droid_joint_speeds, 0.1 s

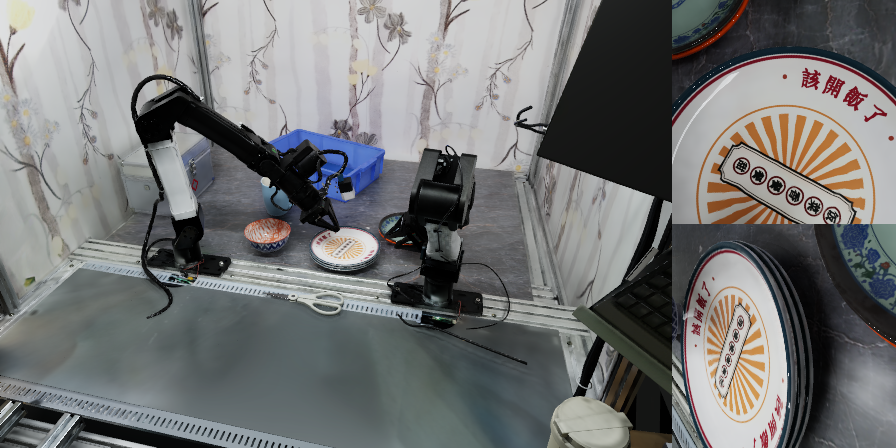R joints -9 53 19 -51 -53 -10, 132 -189 65, 16 78 -60, 15 -62 -77, 37. L joints -65 82 43 -11 9 10, 127 -40 83, 11 -64 -76, -99 -17 0, 0. Camera -883 -285 732, 83 20 -52, 23 -97 0

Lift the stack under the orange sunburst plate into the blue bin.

[0.42, 0.00, -0.29, 0.59, 0.06, 0.47, 0.62, 0.00, 0.24, -0.22, 0.40, -0.01, 0.00, 1.00]
